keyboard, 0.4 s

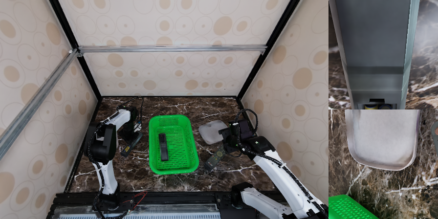R 315 690 386, -4 81 58, 30 57 -77, 72. L -204 819 430, -9 98 -18, 87 -1 -49, 6. Camera 881, 1 76 65, 100 -1 0

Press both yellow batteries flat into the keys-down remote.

R> x1 L> d1 f12 k1 x1
